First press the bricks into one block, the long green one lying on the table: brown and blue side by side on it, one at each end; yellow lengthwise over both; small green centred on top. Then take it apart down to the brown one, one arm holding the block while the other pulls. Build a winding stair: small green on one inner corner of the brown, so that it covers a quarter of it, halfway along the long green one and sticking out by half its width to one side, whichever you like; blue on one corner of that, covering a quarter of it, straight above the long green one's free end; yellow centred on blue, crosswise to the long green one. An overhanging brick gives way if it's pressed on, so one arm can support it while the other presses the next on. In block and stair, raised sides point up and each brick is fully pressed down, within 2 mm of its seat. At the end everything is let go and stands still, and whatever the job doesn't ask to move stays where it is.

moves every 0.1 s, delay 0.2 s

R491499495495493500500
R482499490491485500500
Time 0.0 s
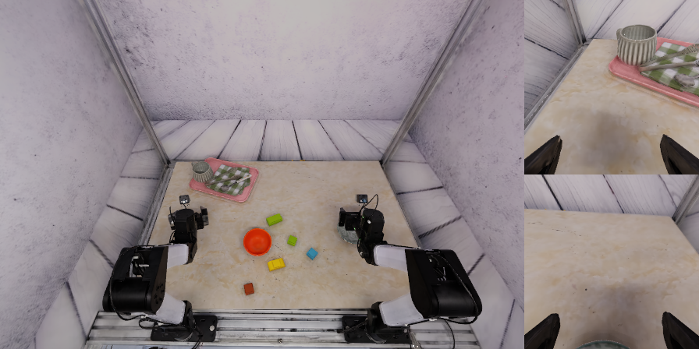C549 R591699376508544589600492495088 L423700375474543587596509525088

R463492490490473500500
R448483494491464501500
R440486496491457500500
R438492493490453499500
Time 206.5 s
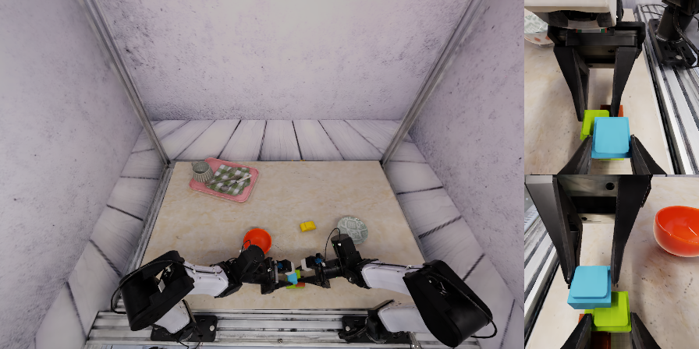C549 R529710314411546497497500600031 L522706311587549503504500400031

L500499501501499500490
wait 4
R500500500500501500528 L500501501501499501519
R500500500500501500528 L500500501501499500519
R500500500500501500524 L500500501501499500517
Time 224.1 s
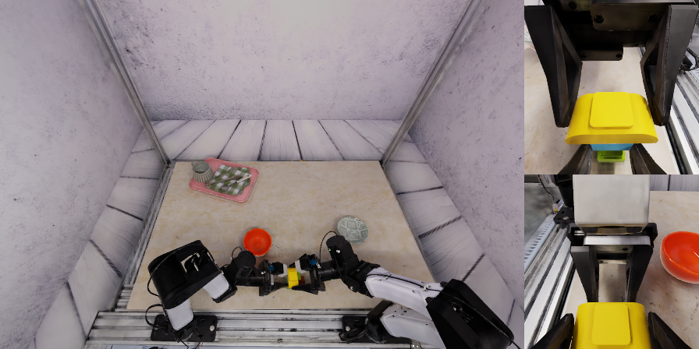C549 R522701310410544496496500600063 L521709311594535504504501400030

R499498501
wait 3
R500499501500500500525 L499500500501500500529
R500499501500500500525 L498500500501500500529
R500499501500500500523 L497501500501500500525
L496502500
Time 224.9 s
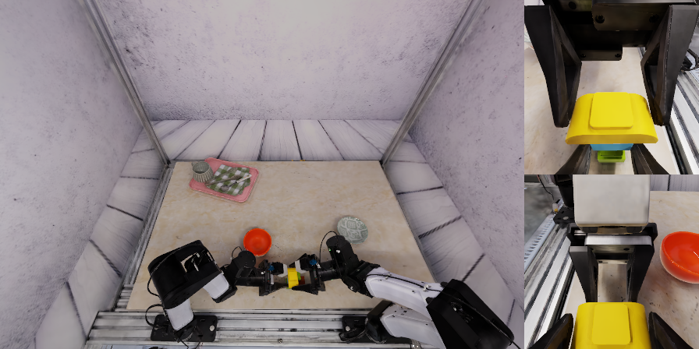C549 R522701310410544496496500600086 L521709311594535504504501400057

L496503499
L496504498
R499498501 L496504497
R499498501 L497505497
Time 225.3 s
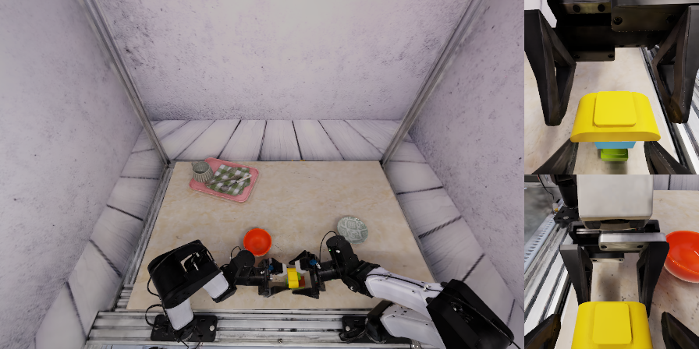C549 R522701310410544496496501600086 L520708311594534505504503400058

R499498501 L497505497
L497505498
L497505497
L498505498
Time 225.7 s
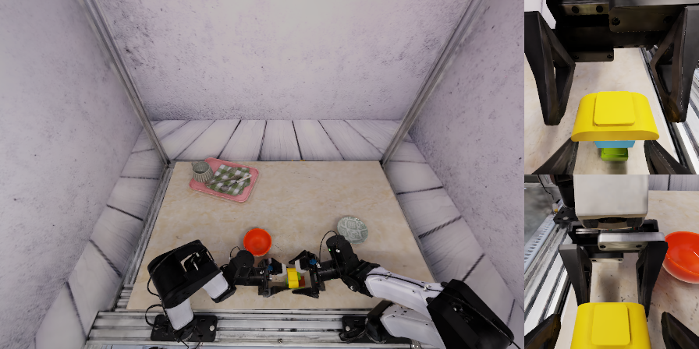C549 R522701310410544496496500600086 L520708311594534505504503400058

L499504498
L499504499
L499503499
hold
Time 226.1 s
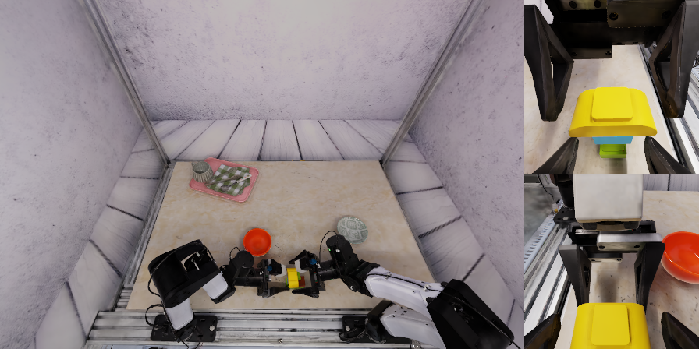C549 R522701310410544496496500600086 L520709311594534504504502400058

hold
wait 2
R504498497499500499500 L496500499
R508495495497499498500 L491500498499501500500
R511492493497498498500 L487500497
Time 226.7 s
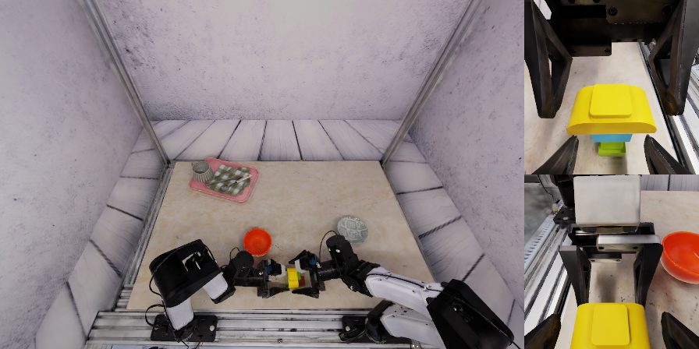C549 R522701310411545496496501600086 L519709311594535504504502400058

R514491492497497498500 L486498497500502500500
R521490489497496499500 L483495496501503500500
R526490487497496499500 L482492496501503500500
R521493488497496499500 L485494495
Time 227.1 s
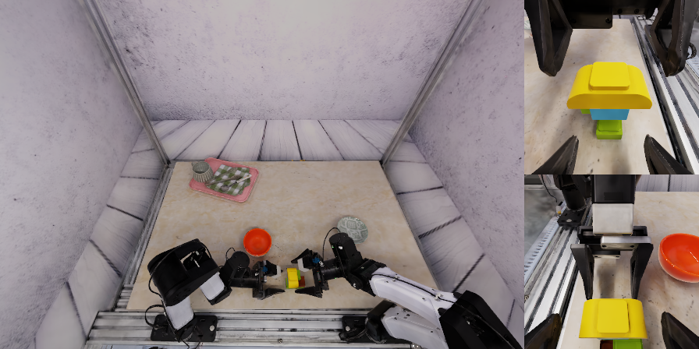C549 R526697309411545495495502600086 L514711310593536503504499400058

R519493488497496500500 L486497494500503501500
R517495489497496500500 L486499494499502502500
R517493493498497501500 L486498496
R512493492499497501500 L489497496
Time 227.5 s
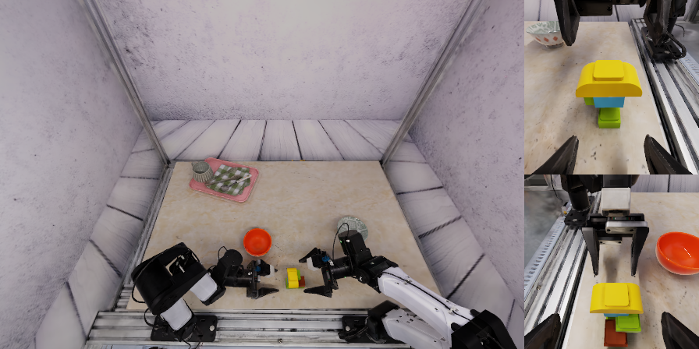C549 R532694309411545495495503600086 L509709310593536503503500400058

R509494494500497501500 L492498497
R507496495500498501500 L493500498500501501500
R506495499500500501500 L494498499
R505495501 L495497499501500500500
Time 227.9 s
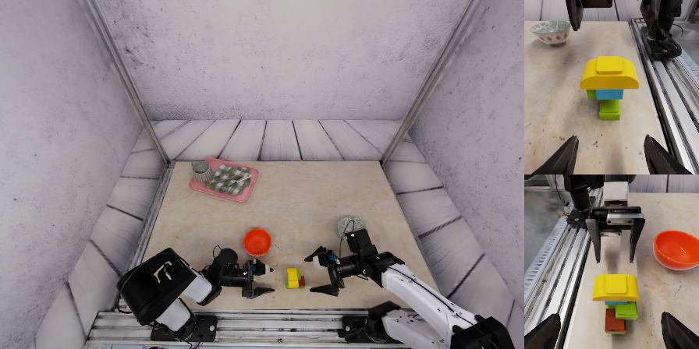C549 R535692309411545494494501600086 L506708310593536503503500400058

R505495502500501501500 L495495500
R504495502 L496496500501500499500
R503498499 L496498500
R502499497 L498499498
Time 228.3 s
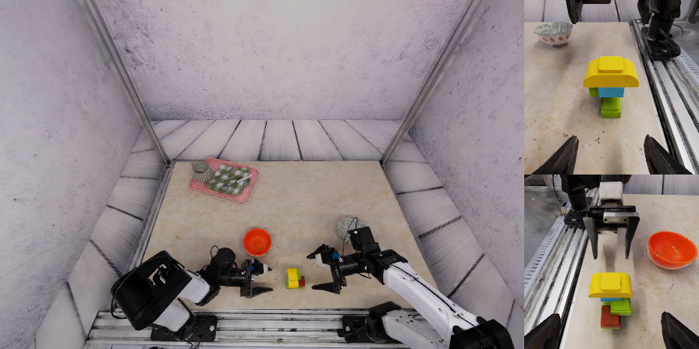C549 R537690311411545497496500600086 L505707310594535504504501400058

R501500496 L499498499
R501500497 L500498499
R500500497 L500498499
R500500497 L500498499
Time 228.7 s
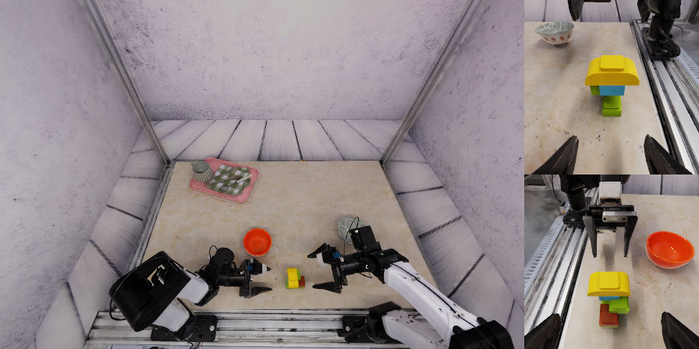C549 R537690311411545497496499600086 L505707310593535504504501400058

R500500498
hold
hold
hold
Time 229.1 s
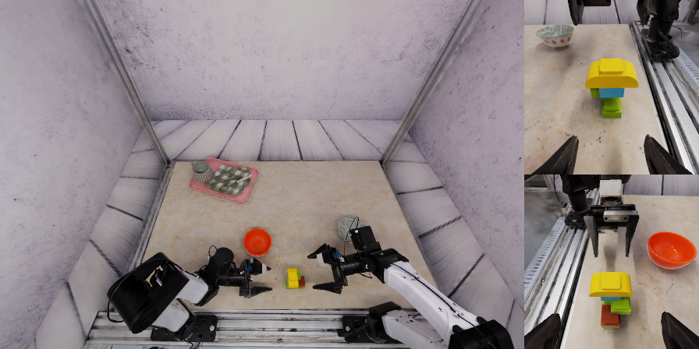C549 R537690311411545496496501600086 L505706310594535504504502400058

hold
hold
hold
hold
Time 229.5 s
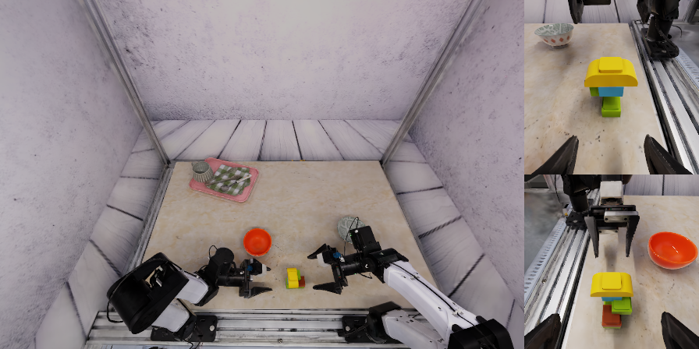C549 R537690310411544496496501600086 L504706310594535504504501400058

hold
hold
hold
hold
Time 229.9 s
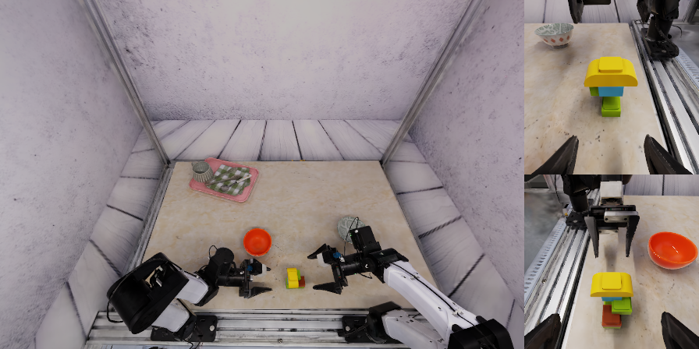C549 R537690310411544496496501600086 L504706310594535504504501400058

hold
hold
hold
hold
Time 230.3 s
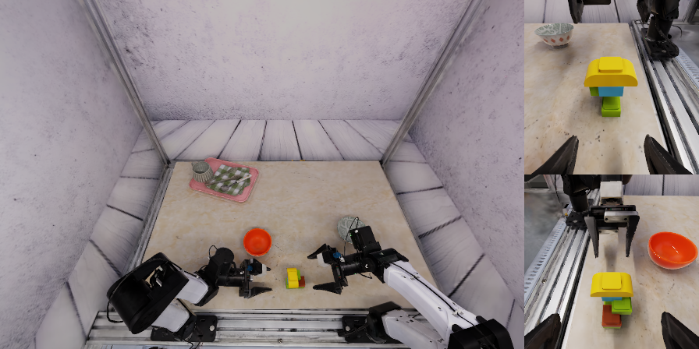C549 R537690310411544496496501600086 L504706310594535504504501400058

hold
hold
hold
hold
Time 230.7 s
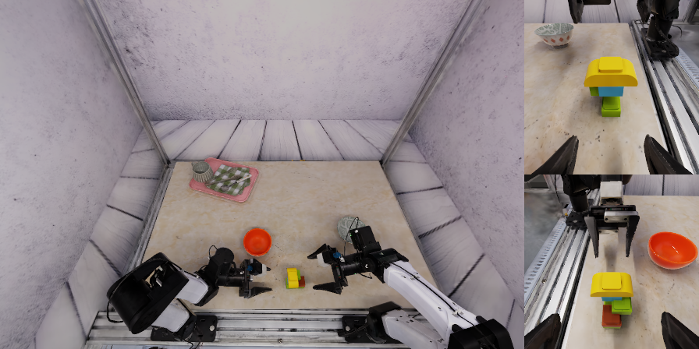C549 R537690310411544496496501600086 L504706310594535504504501400058

done
